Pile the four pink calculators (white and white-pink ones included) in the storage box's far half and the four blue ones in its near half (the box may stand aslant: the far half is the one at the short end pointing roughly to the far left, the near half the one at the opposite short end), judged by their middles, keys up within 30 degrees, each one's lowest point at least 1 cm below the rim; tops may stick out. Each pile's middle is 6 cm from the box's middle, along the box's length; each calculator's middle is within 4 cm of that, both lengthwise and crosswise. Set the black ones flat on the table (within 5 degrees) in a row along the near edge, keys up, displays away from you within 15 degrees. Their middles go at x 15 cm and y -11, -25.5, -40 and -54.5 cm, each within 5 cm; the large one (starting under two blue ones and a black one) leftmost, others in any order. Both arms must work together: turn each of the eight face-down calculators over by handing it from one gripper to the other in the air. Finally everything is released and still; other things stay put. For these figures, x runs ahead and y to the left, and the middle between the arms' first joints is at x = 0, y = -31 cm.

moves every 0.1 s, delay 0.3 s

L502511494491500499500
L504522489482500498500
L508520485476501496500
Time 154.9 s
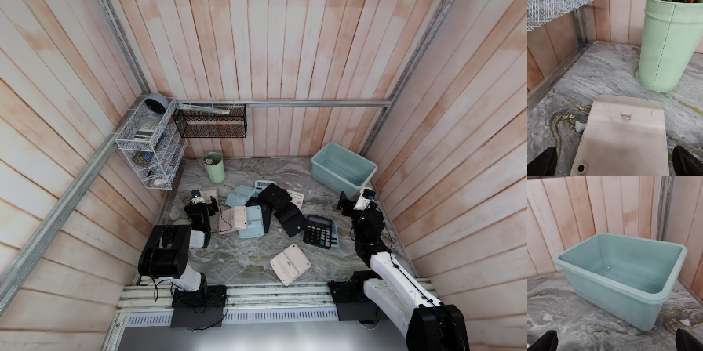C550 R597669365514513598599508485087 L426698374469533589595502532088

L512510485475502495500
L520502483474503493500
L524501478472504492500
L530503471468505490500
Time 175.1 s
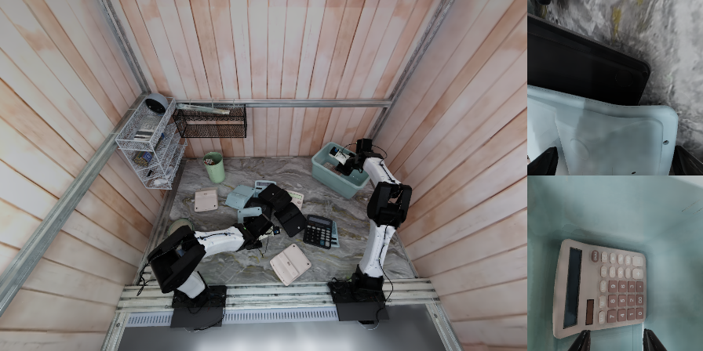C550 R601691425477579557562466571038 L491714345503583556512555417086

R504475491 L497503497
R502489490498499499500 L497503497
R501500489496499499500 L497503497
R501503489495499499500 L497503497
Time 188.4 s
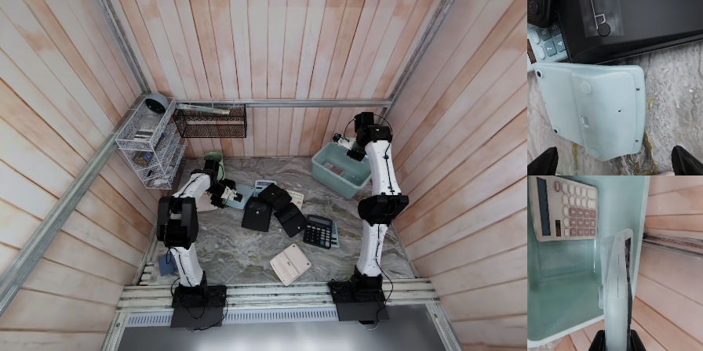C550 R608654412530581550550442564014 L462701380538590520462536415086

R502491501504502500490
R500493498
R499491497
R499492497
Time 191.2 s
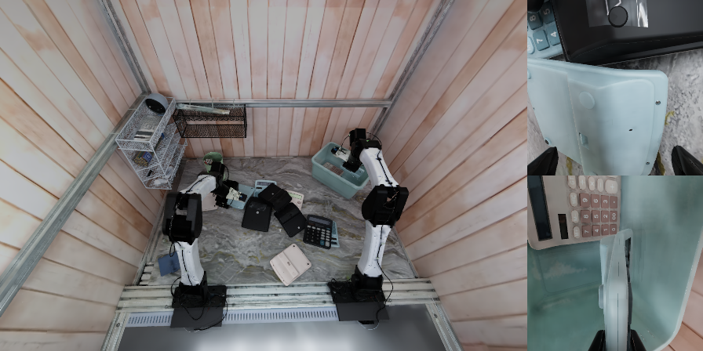C550 R614683415529587539558451565014 L465709384535591522466534413086

R508510502504498499490 L506515499497500501500
R505507501503498499490 L505512499
R501505500501498500525 L504509500
R499504497499498500525 L504507500
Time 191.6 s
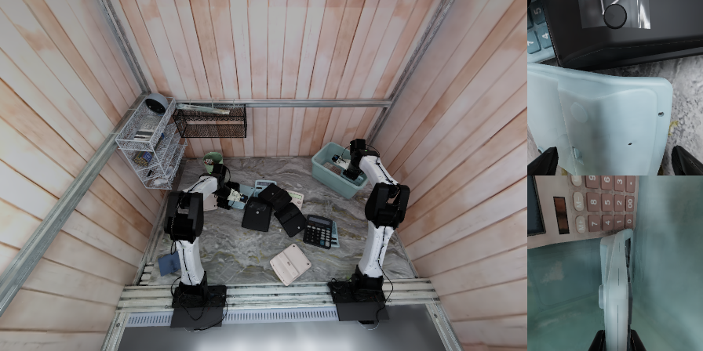C550 R618694414529587539559452564014 L466712384535591522466534412086

R498501494498498500521 L504507500
R498498491497499500500 L504507500
R495490485496499500500 L503506500
R493482479494499500500 L501504500
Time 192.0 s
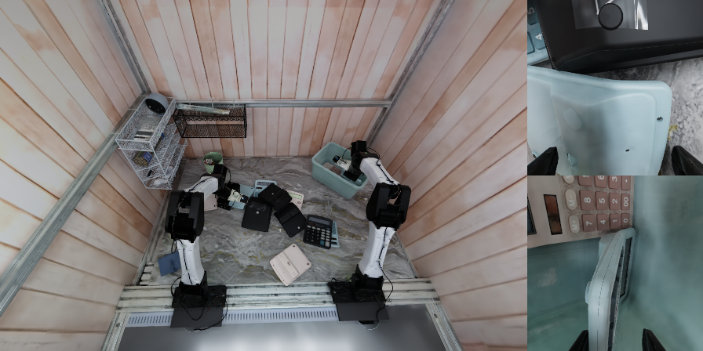C550 R619695414529586541559450563037 L466713384534592521465533412086

R491470478494499500500
R491460479495499500500
R492457489499499500500
R491460494501499499500
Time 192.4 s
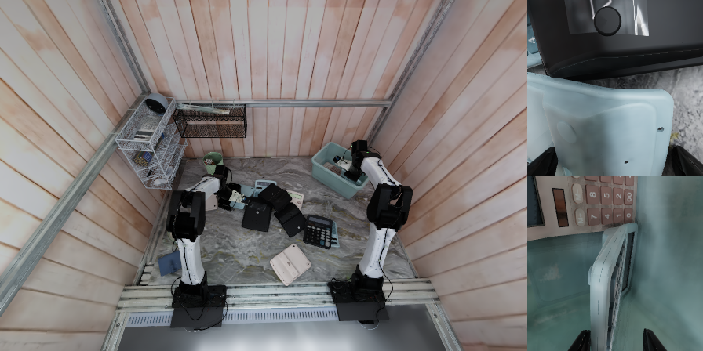C550 R619692411529587539559452564038 L467715384534592520465532412086

R492475495
R494488495498499500500
R495498494497499500500
R496502494497499500500
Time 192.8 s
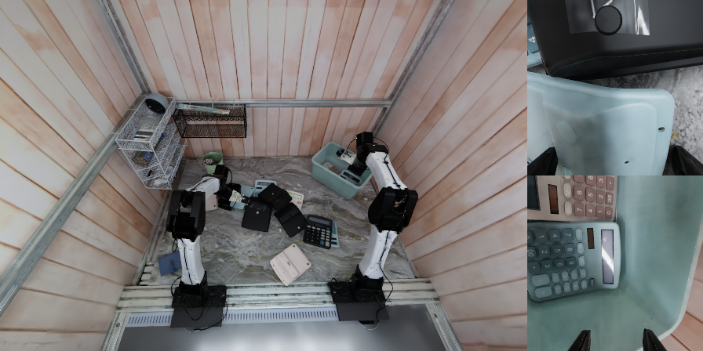C550 R618679410529586542559449563038 L467715384534592520465532412086

R496501495497500500500
R496501495
R497501495
R496501496
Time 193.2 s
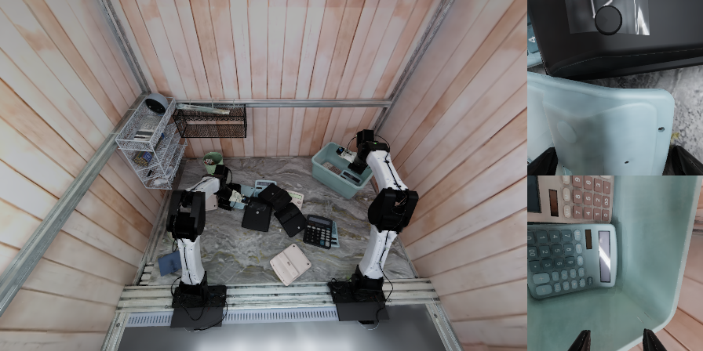C550 R617677410529586543559449563038 L467715384534592520465532412086

R497500497
R497500498
hold
hold
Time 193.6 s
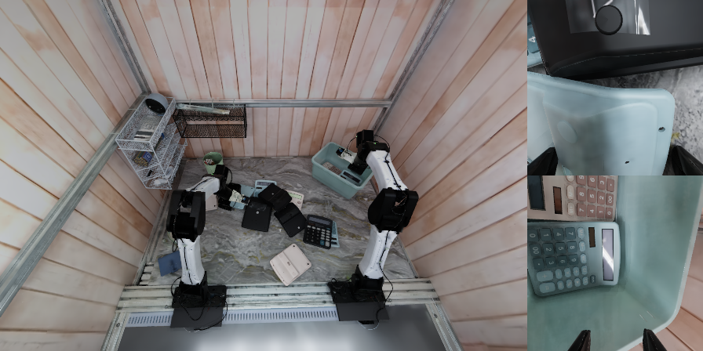C550 R617677409529587541559450564038 L467715384534592520465532412086

hold
hold
hold
R499498500501501499500 L500500500500500500469
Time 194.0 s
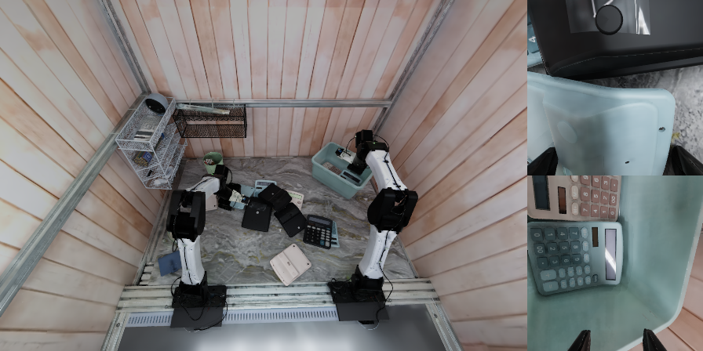C550 R616677409529587540559451564038 L467715384534592520465532412086

R498496499502502499500 L500500500500500500469
R493494497503502500510 L500501498499500500478
R490492495504502500510 L500501498499500500478
R487491493505502500508 L500498495498500501478
R486493493505502500500 L499495492496500501490
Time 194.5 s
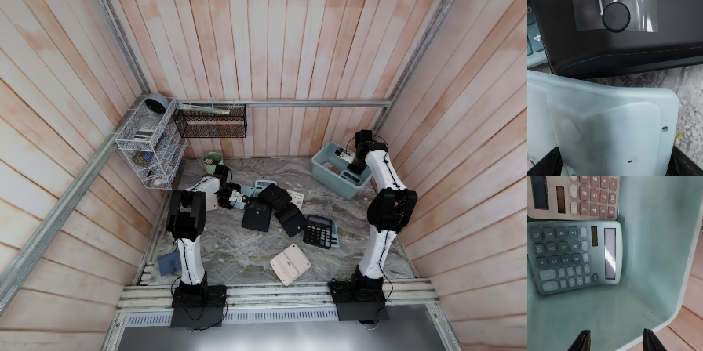C550 R616677409530587540559450563040 L467715385534592521465533412078

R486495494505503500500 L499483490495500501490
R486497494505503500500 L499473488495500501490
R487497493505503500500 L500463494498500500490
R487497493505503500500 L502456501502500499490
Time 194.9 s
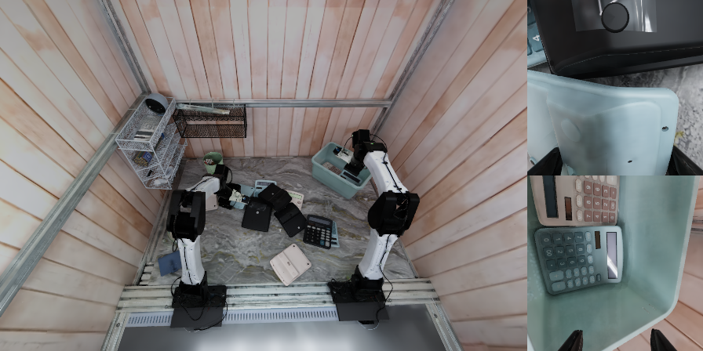C550 R611673407530585543560448561049 L467714384533592520465532412078

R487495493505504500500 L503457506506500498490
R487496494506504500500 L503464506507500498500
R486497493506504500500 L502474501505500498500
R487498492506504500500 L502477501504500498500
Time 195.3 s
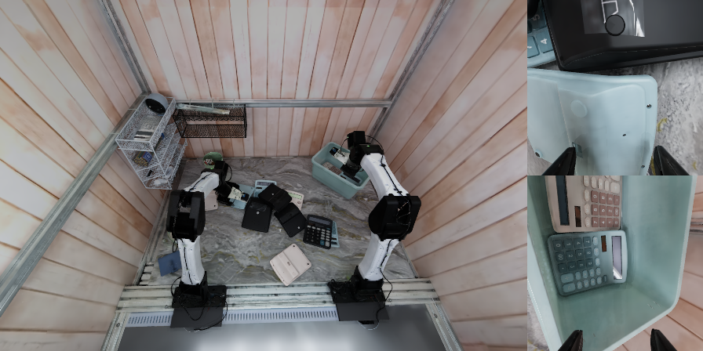C550 R606671404531583546561445558049 L467709383532593516465527410057

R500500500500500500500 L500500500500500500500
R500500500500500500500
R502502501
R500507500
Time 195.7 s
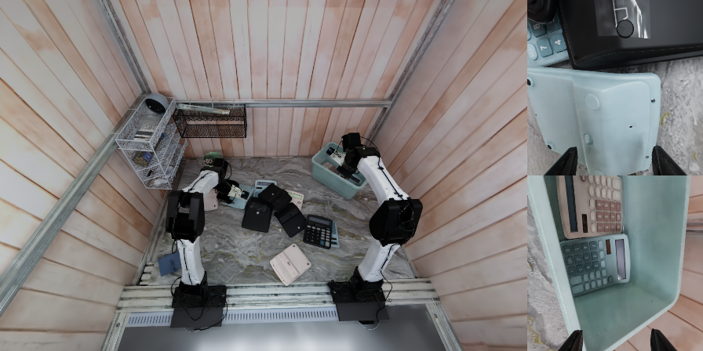C550 R601669401532581549562443554049 L467706384532593516465528410056

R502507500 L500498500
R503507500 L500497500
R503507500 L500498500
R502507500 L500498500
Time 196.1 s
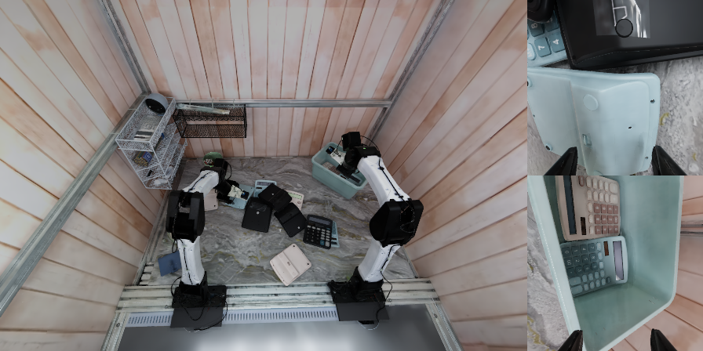C550 R601668401532581550562442553049 L467707383532593516465527410056

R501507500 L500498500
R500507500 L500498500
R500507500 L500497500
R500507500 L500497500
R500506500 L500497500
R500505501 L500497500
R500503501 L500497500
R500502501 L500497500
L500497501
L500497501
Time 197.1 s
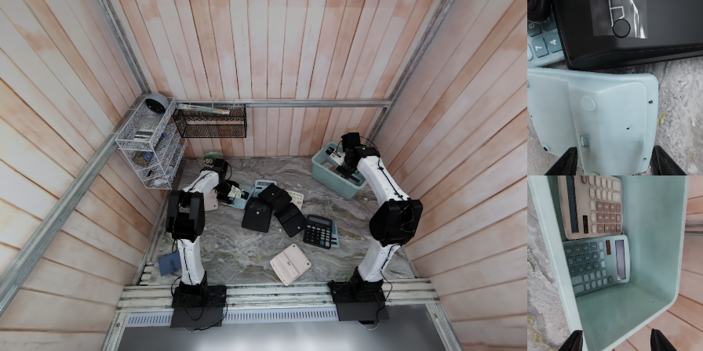C550 R601669401532581549562443554049 L466707383532594515465527410056

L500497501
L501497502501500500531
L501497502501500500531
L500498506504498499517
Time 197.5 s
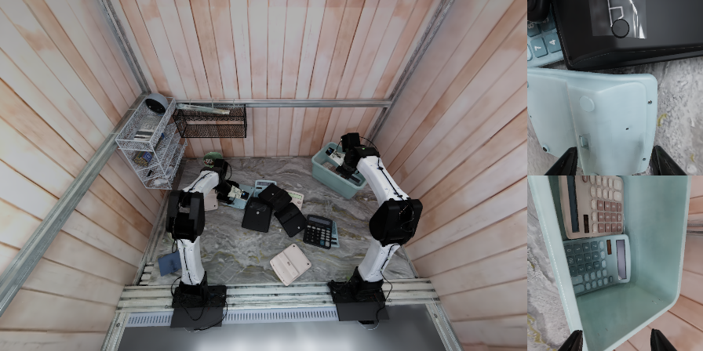C550 R601669401532581549561443555049 L466707383532594515465527410056

L500499510507497499500
L500503507507496499500
L501507504506495500500
L501511503504496500500
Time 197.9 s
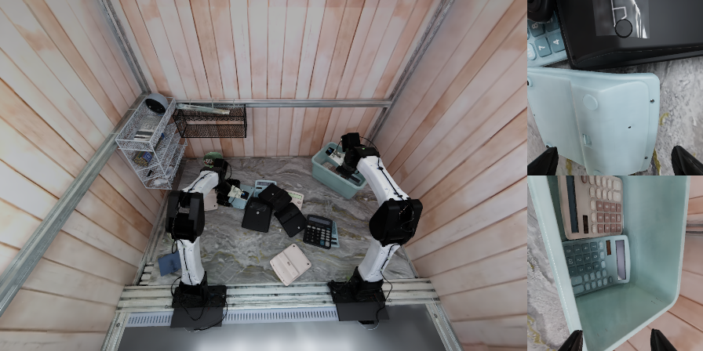C550 R601669401532581549561443554049 L467707384532593517465528411086

L503513503502497500500
L504512505
L505512505
L505514504
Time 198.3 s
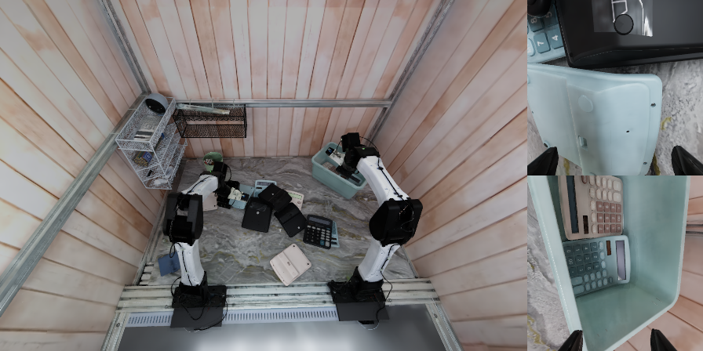C550 R601669401532581549562443554049 L466709383532592522469532411086

L505516503
L504517501
L503519500497500502500
L502518499497500502500
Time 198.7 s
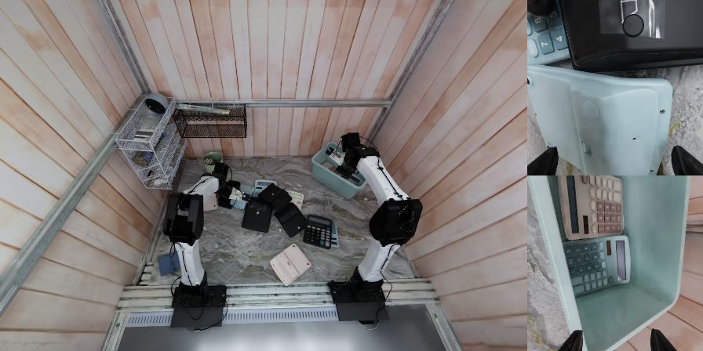C550 R601669401532581549562443555049 L467710384533591525470535411086

L501518499496500502500
L501518499496500502500
L501518499496500502500
L501517499496499501500
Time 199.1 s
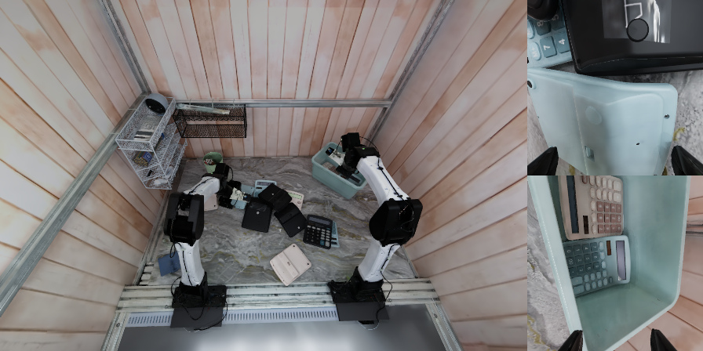C550 R601669401532581549562443555049 L468710385533591526469536412086

L501517499496500501500
L501514499497500501500
L500507500
hold
L500498502
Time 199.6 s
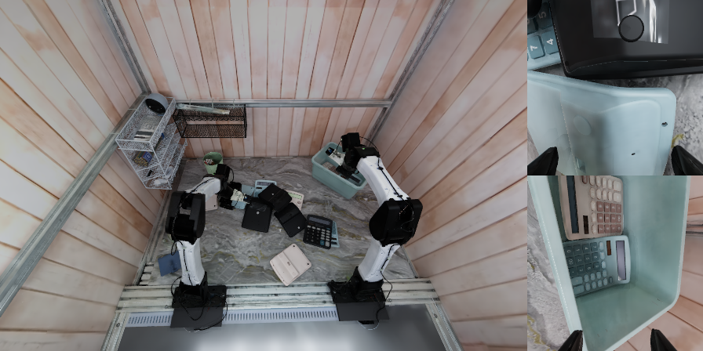C550 R601669401532581549562443555049 L468713384532592523469533411086

L500498502
L500498501
hold
hold
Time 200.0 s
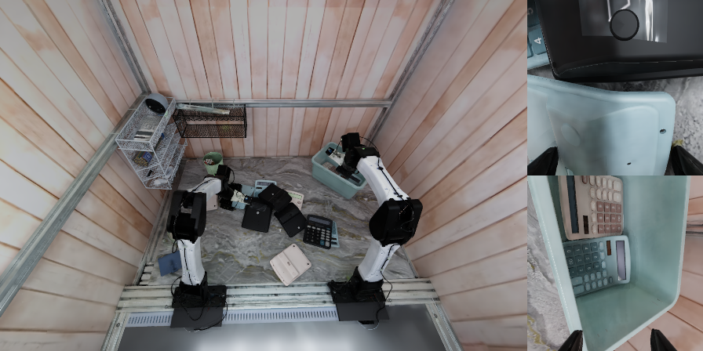C550 R601669401532581549562443555049 L468715384531592522469532411086

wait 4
R492494500507505506500 L500499501500499500469
R484488501514511513500 L500499501500499500469
R472481492520515518500 L500499500500500500478
R462468484524517521500 L500499499500500500478
R454460473525517520500 L500496496499500500478
R454460468524517518500 L499492493497500500490
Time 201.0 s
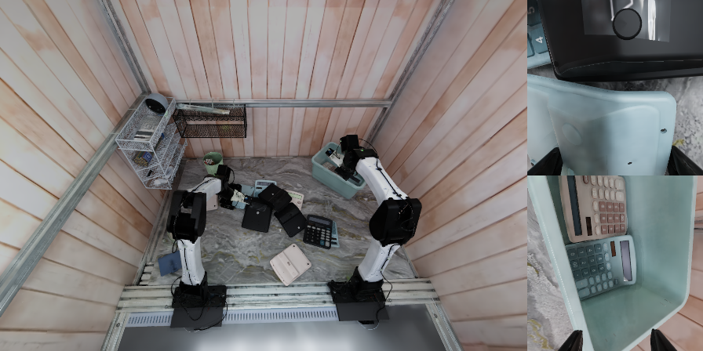C550 R600673401531582549567445550049 L468715384531592523469532411078

R462468462520518512500 L499481492496500501490
R469474458517519506500 L499469491497500500490
R472472460519519499500 L500461496500500500490
R473469460521518494500 L501456500503500499490
